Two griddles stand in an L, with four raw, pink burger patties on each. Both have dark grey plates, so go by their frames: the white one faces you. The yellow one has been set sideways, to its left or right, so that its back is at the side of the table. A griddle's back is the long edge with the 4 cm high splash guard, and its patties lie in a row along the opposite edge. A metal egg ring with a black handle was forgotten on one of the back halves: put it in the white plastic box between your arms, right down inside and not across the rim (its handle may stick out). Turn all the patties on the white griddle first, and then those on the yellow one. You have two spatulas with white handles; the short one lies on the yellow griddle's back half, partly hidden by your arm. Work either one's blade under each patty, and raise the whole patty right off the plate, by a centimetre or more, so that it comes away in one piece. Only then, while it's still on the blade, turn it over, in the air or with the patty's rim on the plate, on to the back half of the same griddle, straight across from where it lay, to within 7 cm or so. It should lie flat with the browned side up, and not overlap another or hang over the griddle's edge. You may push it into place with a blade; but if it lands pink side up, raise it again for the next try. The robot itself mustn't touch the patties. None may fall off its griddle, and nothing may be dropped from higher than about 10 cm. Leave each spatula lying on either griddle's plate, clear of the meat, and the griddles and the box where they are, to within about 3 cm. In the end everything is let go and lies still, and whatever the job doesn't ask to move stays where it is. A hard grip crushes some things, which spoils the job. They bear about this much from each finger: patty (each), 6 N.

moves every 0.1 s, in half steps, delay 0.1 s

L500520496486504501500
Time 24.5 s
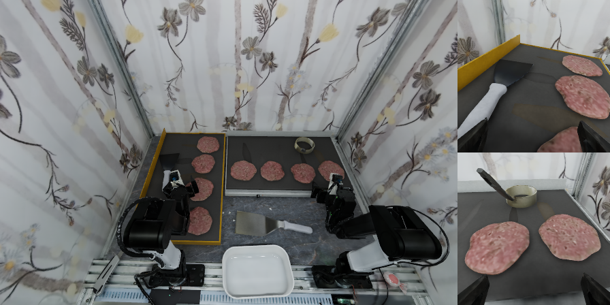C549 R609696375511531594599499488094 L442693379478523595597491525095

L500538492474508501500
L494532492466510500500
L484514497466512500500
L478492505470512500500
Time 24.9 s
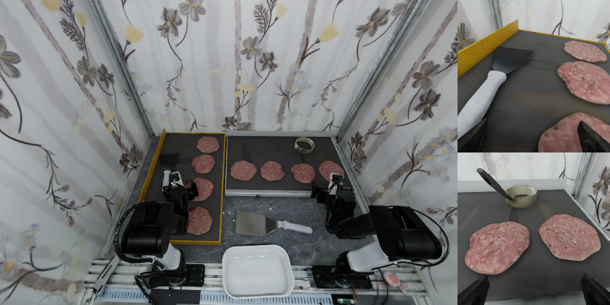C549 R609696375511531594599499488094 L441697377481535592597494522095

L476486507472514500500
L476494503466516500460
L474496501464518500460
L464496506462520500478
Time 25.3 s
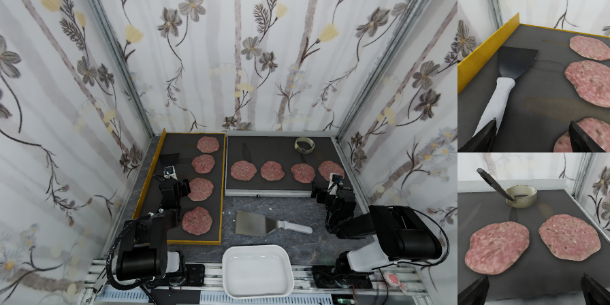C549 R609696375511531594599499488094 L435694379485546587598496519056

L456496510462522500500
L451504515464520502500
L453518517466518502500
L463522516474512501500
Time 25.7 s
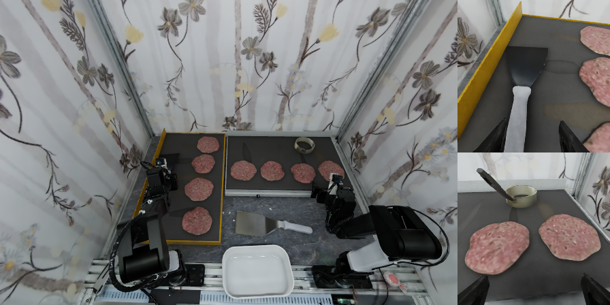C549 R609696375511531594599499488094 L426692382489558580599499514055

L469512516484506501500
L481498513494504500500
L489490511
L494488508
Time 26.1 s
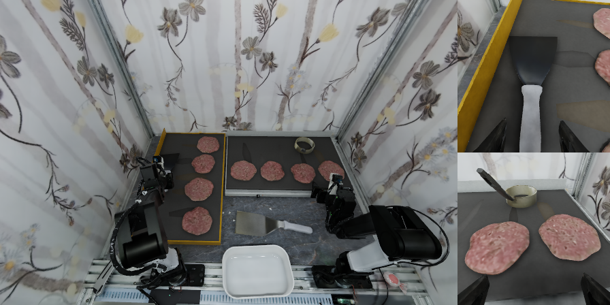C549 R609696375511531594599499488094 L422695383491564576599499512055

L494488508
L494486508
L494486508
L494488508
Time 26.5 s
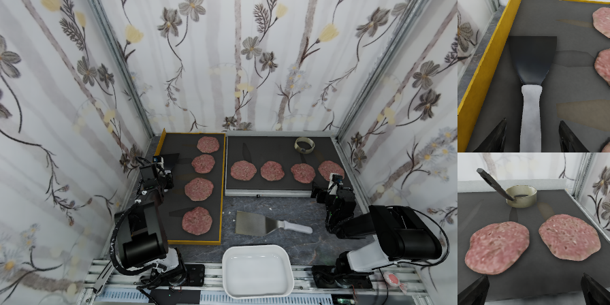C549 R609696375511531594599499488094 L422694384491564576599499512055

L496494504
hold
hold
hold
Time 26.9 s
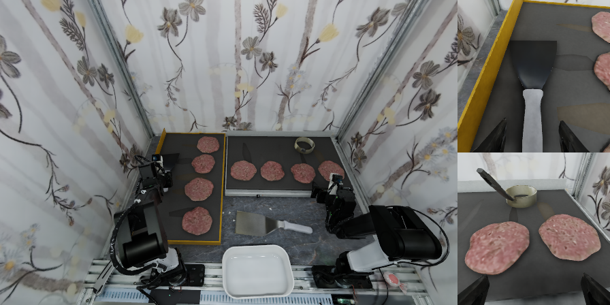C549 R609696375511531594599499488094 L422693384492564577599500511055

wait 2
L497502512506500504500
L493506522510500505500
L493524526510500503500
L495538526508500504500
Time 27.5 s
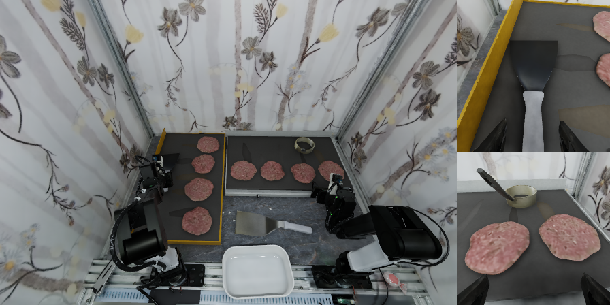C549 R609696375511531594599499488094 L421695386491563577599500511055

L499544516504500502500
L502546506500500500500
L506538500
L508532496498500500500
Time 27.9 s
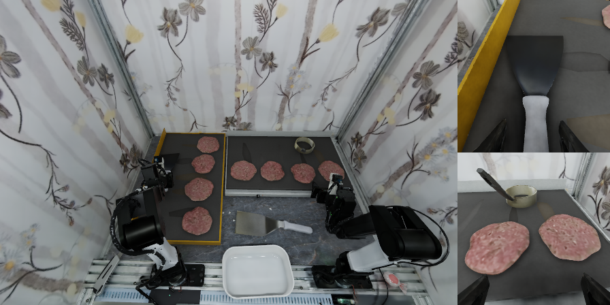C549 R609696375511531594599499488094 L420701389492563577599500511055

L508522494498500500460
L508514494498500500460
L506512492498500502465
L506512492498500502470
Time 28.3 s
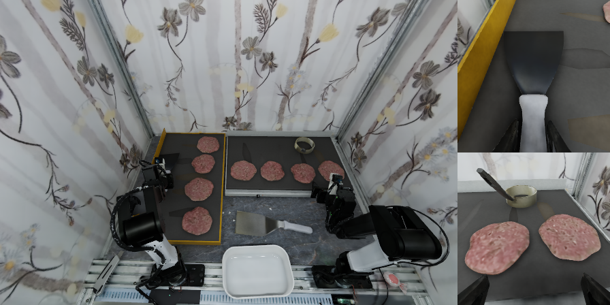C549 R609696375511531594599499488094 L421703389493563577599499510030

L504512492498498502470
L506512492498498502470
R502516500488504501500 L507504484492498498490
R502530498476508501500 L509498475486498495490
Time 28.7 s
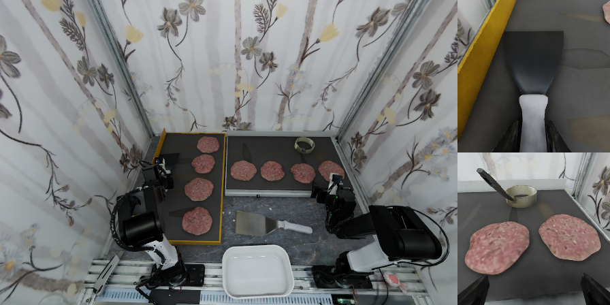C549 R609697375511531594599499488094 L421703389492563578599499510030

R501514514470510504500 L512482469482500493490
R500490530472512503500 L514466465480500493490
R498464544476516505500 L512428467480502493490
R496462544474516505500 L508396472482504493490
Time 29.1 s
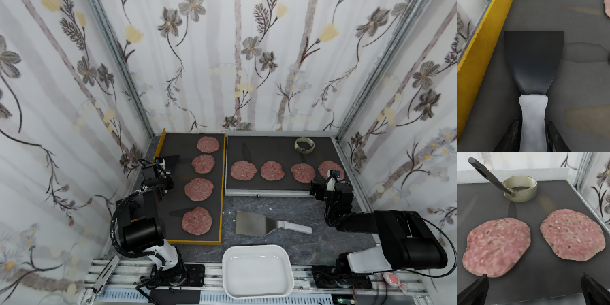C549 R608695378513540591599499486094 L421701385493568573599499511030

R494462544472518505460 L501360478488506495490
R496458544470520506460 L497338486496510496490
R495452548470520506480 L491332482500512496490
R495454550468522506500 L491336474498512494490
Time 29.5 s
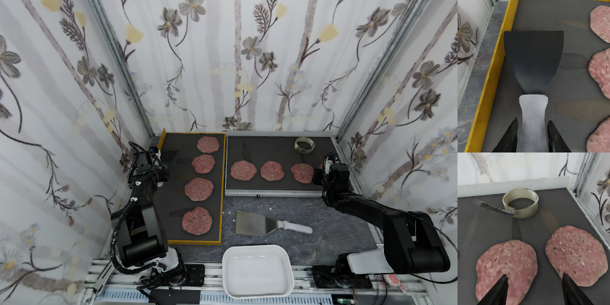C549 R606682391517548586598501480055 L420680384495573568600498509030

R492468546466522506500 L498344464496514494490
R492476540464522504500 L506344454496514494490
R490486535462524506500 L515352441496516494490
R490490531462526506500 L520362429494518492490
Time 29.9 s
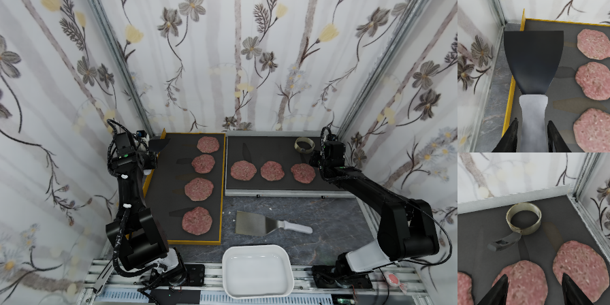C549 R603673401521556580596502473055 L416659382497574567600498506030

R485502525462526506500 L526370417494516492490
R483516515460528506500 L529378408496516492490
R479530511458530506500 L528398420498514494490
R475540511458530508500 L525416437500512496490
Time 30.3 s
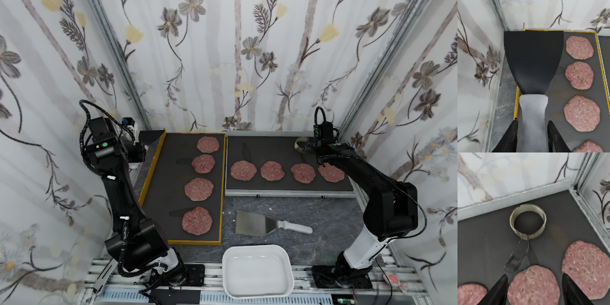C549 R598670410525569568593502463055 L416634370500574568600499501030

R477540511464526506500 L518436461504510498490
R480536509472520503500 L511446479508508500490
R490524507482514501500 L509462489508506500490
R495512510490510499500 L510470495508506498490
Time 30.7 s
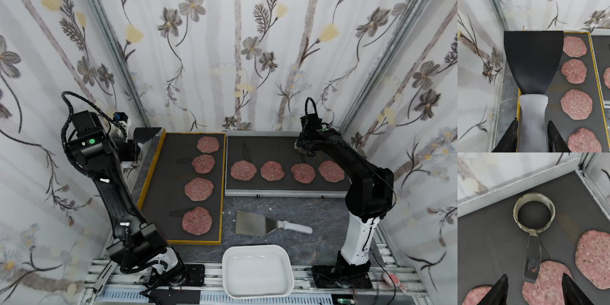C549 R593673415527578557590502456055 L416628366500574567600500500030

R500506506494508498500 L512476497508506498490
R502504504496506496500 L512476497510504497490
R504506498496506496500 L510474499510504499490
R504506498496504496500 L510474499510504499490
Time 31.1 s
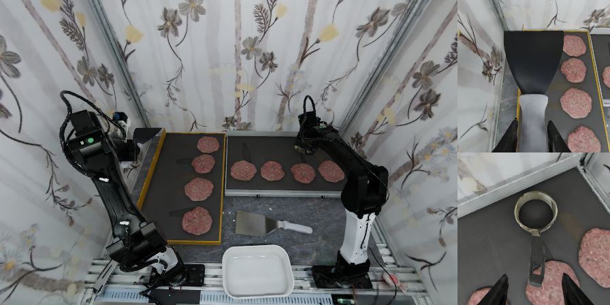C549 R592674416527579555589502454055 L416628366501574567600499499030

R502506498498504496500 L510474497510504499490
R502506500498504494500 L508478498508502500490
R502506500498504496500 L506484498
R502504500 L504490498
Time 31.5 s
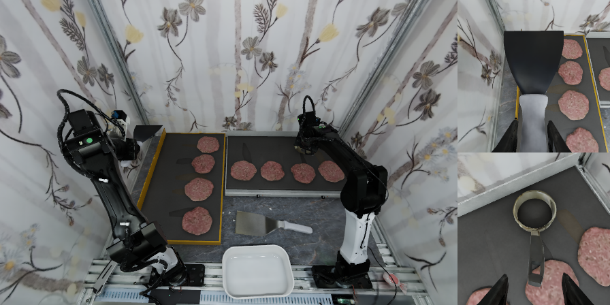C549 R592674417528579554588500453055 L417626366503572569600498497030

R504502498 L504492496
R504498498 L502496496
L502496496
hold
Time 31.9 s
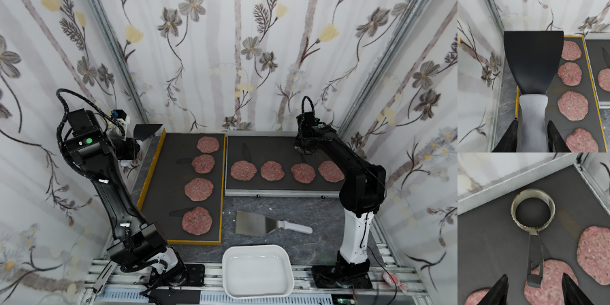C549 R592675416530579553588499452055 L417625366503571570600499497030

hold
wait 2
R501506512504500500500
R501516522508498502500
R506534530508498502500
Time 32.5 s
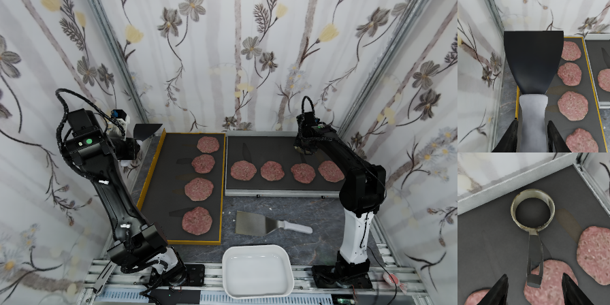C549 R592675417529579554588500452055 L417624366503571570600499497030

R508556532506498500500
R510570530
R516578529498498500500
R515570525
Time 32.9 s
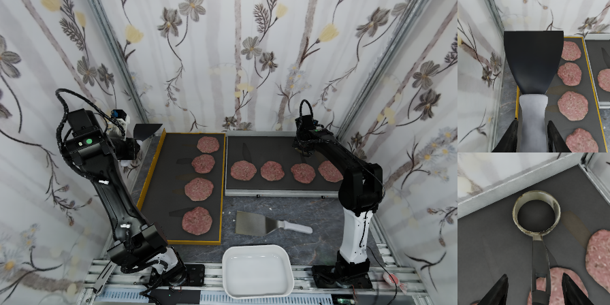C549 R593682420530578555587501452055 L417624366503571570600499497030

R513558519498498500500
R509544512496496500489
R504536508496496500489
R504530506496496500460
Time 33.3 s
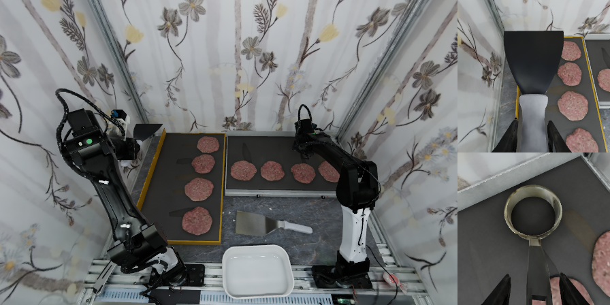C549 R595688422531578554587500451044 L417624366503571570600499497030

R502524504498496500460
R502520504498496502474
R500520504498496500476
R500520504498496500476
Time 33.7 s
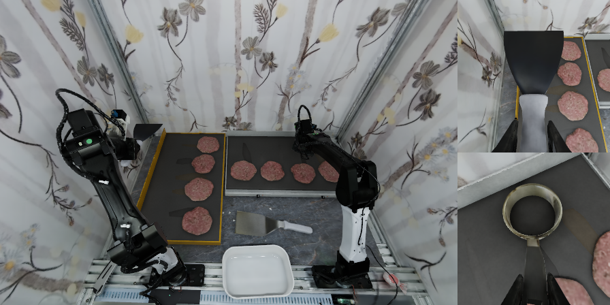C549 R595689422531578554587499451025 L417624366503571570600499497030

R500520504498496500476
R500500494490492501490
R499478484484490499490
R482432463486470499490
R461388440490454501490
R438364393496432502490
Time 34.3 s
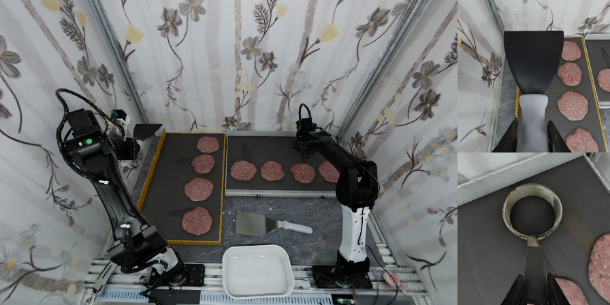C549 R595687420528581551591496458025 L417624366503571570600499497030

R420344358500416504490
R413338338508410506490
R412340345515408509490
R414362344517408509490
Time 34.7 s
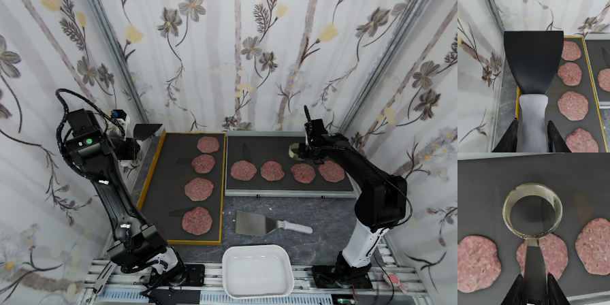C549 R585671395504585552600497497025 L417624366503571570600499497030

R417386340513410509490
R419408338510410507490
R419418336511410509490
R419432336511410511490
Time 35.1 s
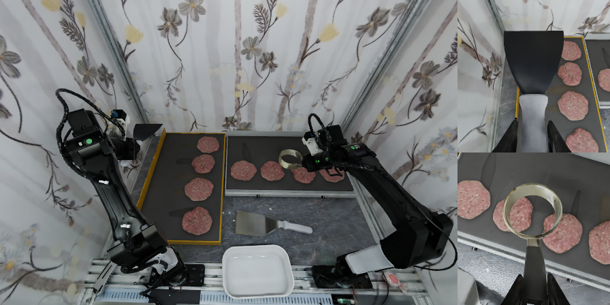C549 R576660371481585549593499538025 L417624366502571570600499497030

R419442336513410511490
R419456338513410513490
R419466338513412513490
R419480340513414515490
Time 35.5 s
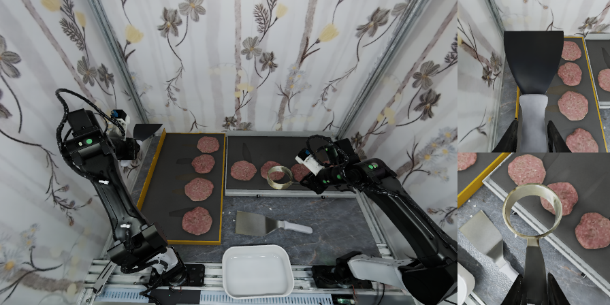C549 R566657347461584537569500573025 L417624366502571570600499497030

R419490342511416517490
R420502344511416519490
R422508346509418520490
R420512344507420522490
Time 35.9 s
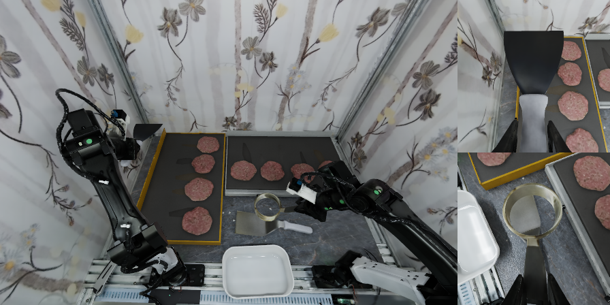C549 R555663322449584518532500595025 L417624366502571570600499497030

R418510346507420524490
R427502366505432526490
R436496387503442526490
R452486420499460524490
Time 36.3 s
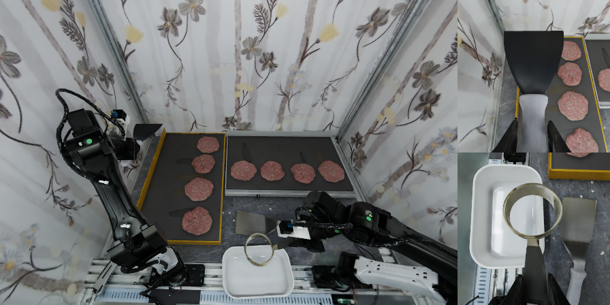C549 R547672301447585497495500600025 L417624366502571570600499497030

R463480440497472522490
R472470463497484522490
R475466477497490520490
R479462485497494520490
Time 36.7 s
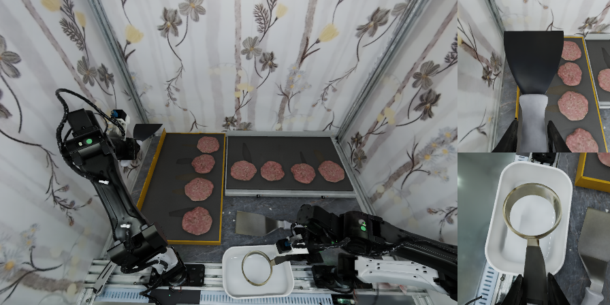C549 R545675293447584490481500598025 L417624366502571570600499497030

R479462485497496520490
R479462485497496520490
R481462485497496520490
R483464489497496518490
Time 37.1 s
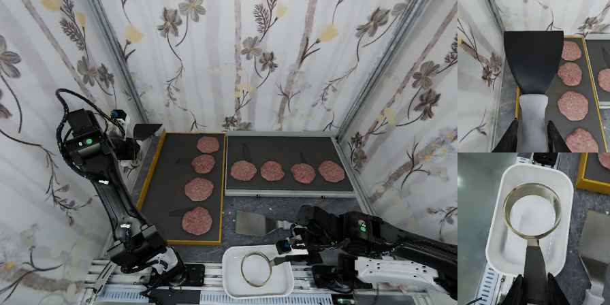C549 R544674292446583489480499598025 L417624366502571570600499497030

R487470491497498514490
R490478493497498510490
R494484496498498506490
R496486498
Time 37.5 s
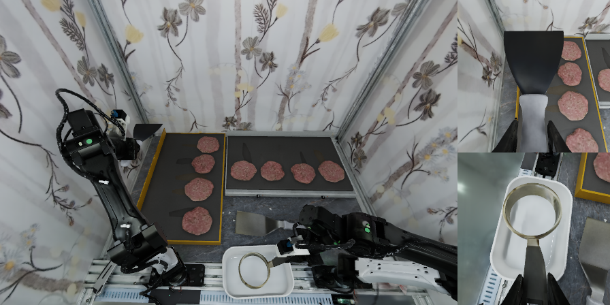C549 R543672291442580487479500598025 L417624366502571570600499497030

R496488500
R498494502
hold
hold
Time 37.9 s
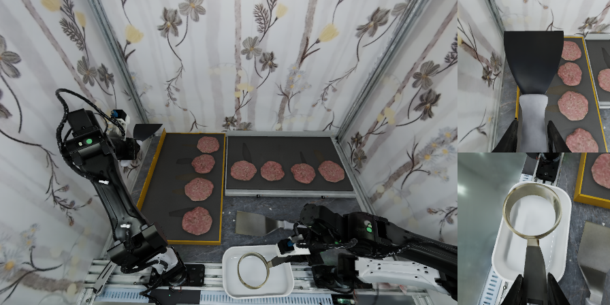C549 R542670291440579487479500598025 L417624366502571570600499497030

hold
R492514506502500504490
R483526511505500510490
R481556513505500512490
R485584513504500508490
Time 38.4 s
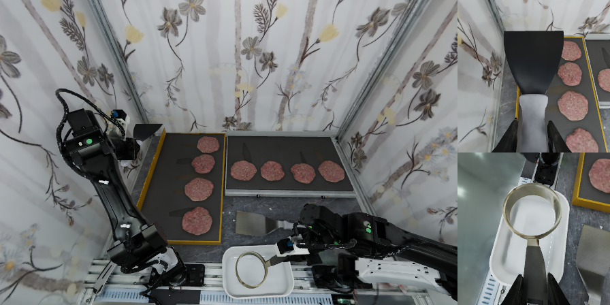C549 R540672291437577488478498598025 L417624366502571570600499497030

R493602512
R497604510502500500490
R500586508502500500490
R502568504500500498490
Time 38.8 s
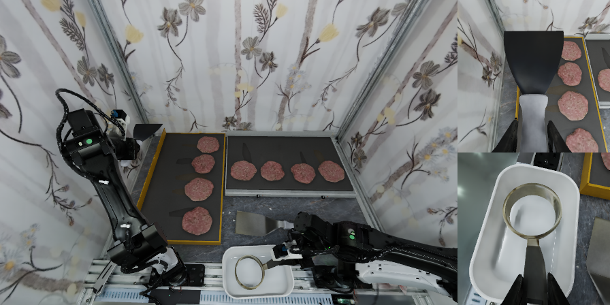C549 R541688292439578488479499598025 L417624366502571570600499497030

R504550502500498498490
R508542500500498494490
R510534499500500494526
R510528499500500494526
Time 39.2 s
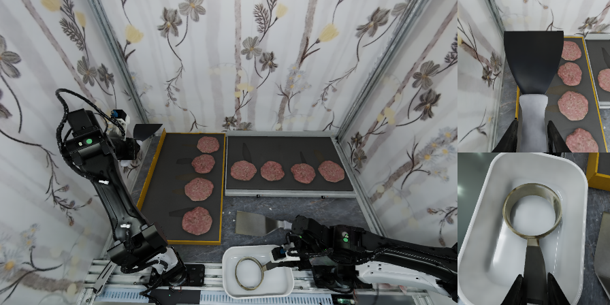C549 R541692292438578488479499598026 L417624366502571570600499497030

R510528499500500494522
R522538497497502486500
R530544496497502482500
R532548496497502480500
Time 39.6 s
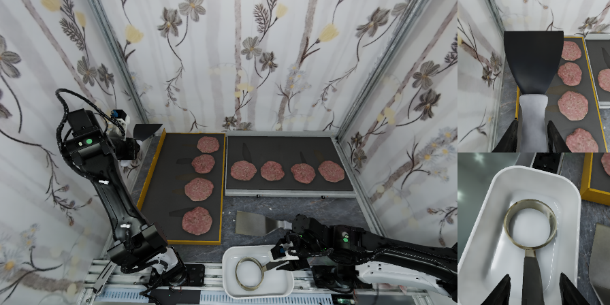C549 R538689292434574487478496597050 L417624366502571570600499497030

R532546496497502480500
R528538498497502482500
R520524501499502486500
R512514503502502492500
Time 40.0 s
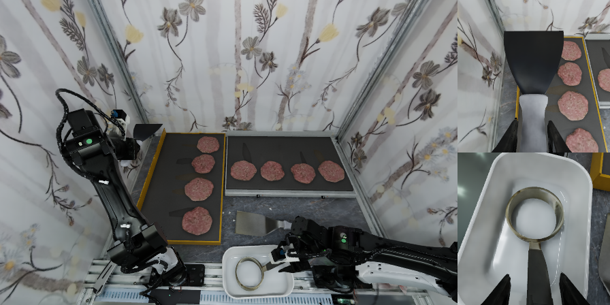C549 R541694291439578486478500597050 L417624366502571570600499497030

R506508504
R502504504
hold
hold
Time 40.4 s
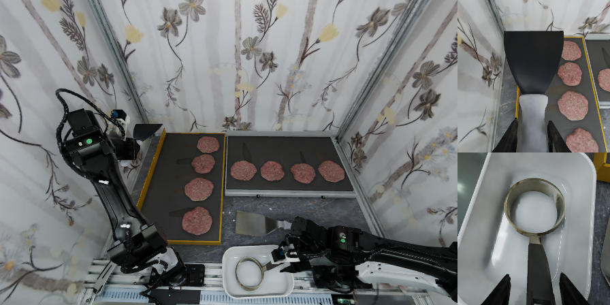C549 R542695292440579487478500598050 L417624366502571570600499497030

hold
R516484495496500492500
R533472488493500484500
R529428488493498488500
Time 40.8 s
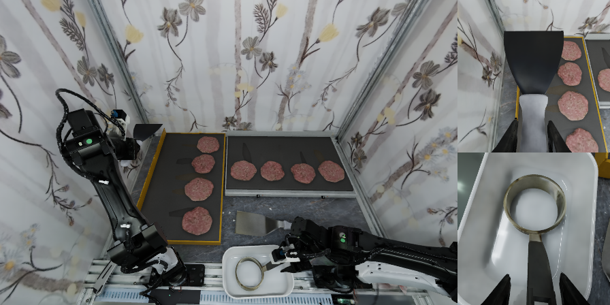C549 R544696291444582486479502598050 L417624366502571570600499497030

R518390493
R506382496498496504500
R503394490498492508500
R511406511497494514500
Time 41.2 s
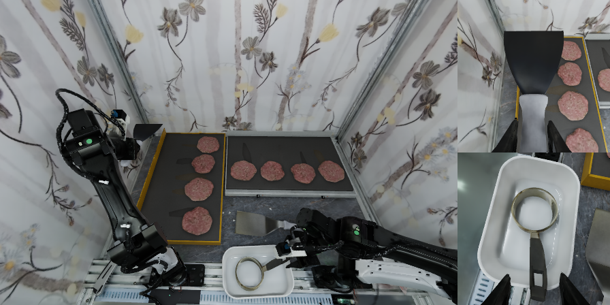C549 R544680293443581487479501598050 L417624366502571570600499497030

R514406537495498522500
R516414567498506530500
R512426571502504534500
R516462569506502536500
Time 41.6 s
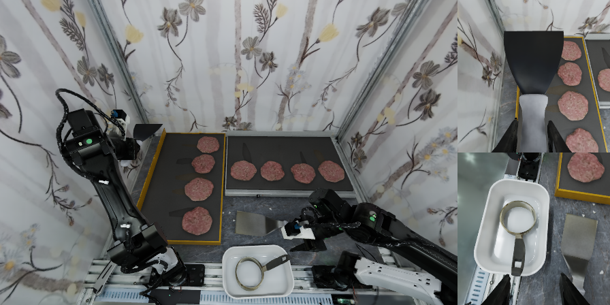C549 R548667306433574496490497599050 L417624366502571570600499497030

R518488569510500538500
R528532569514502537500
R534566568516502535500
R537594562516502531500
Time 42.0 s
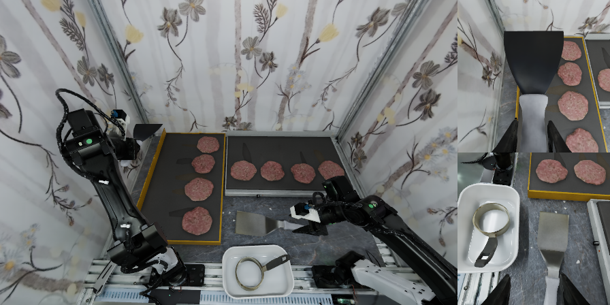C549 R556674319425566505503495600050 L417624366502571570600499497030

R539602560520502529500
R533592546513502525500
R528576537511504521500
R513546521505502520500
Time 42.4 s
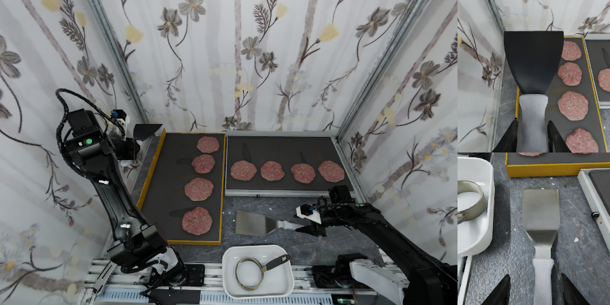C549 R565695326422562510512499599050 L417624366502571570600499497030

R507528512501502516500
R496508504501500514500
R492496500501498512500
R490488499503496512500
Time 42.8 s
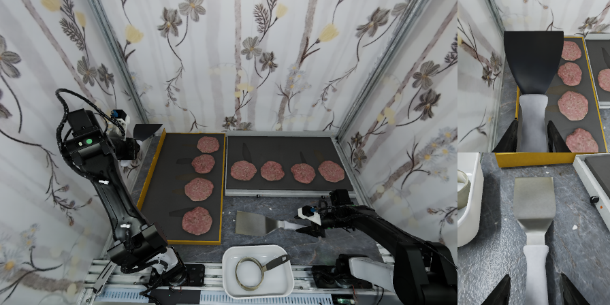C549 R567700328421560512515499599050 L417624366502571570600499497030

R490486499501498512500
R490486499501498510500
R490486497499498510500
R492488496498498508500
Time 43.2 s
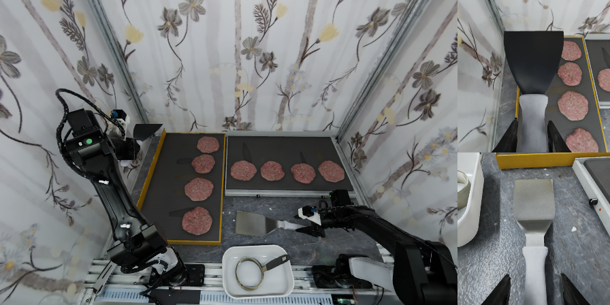C549 R567700328420558512514498599050 L417624366502571570600499497030

R494492496498498506500
R496494498
hold
hold
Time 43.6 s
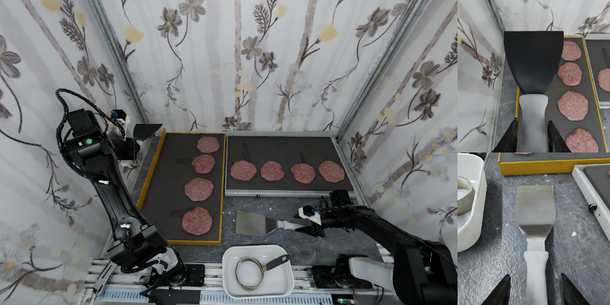C549 R566699328418556512513499599050 L417624366502571570600499497030

hold
hold
hold
hold
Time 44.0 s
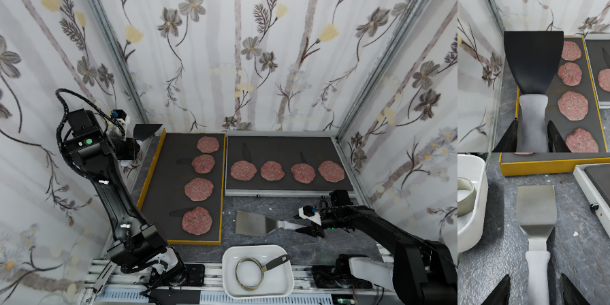C549 R566699328418556511513500599050 L417624366502571570600499497030

hold
hold
hold
hold
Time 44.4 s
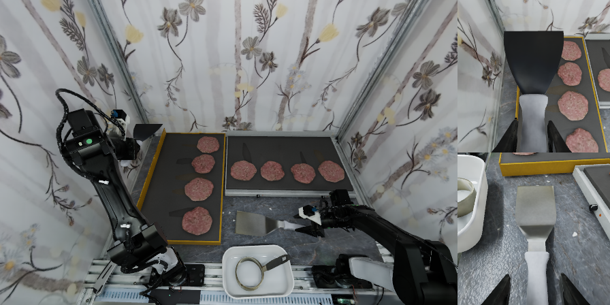C549 R566699328418556511513499599050 L417624366502571570600499497030

hold
R495512518508502500500
R490520537516504499500
R484540535514504501500
R479556525508504502500
R482556509500504500500
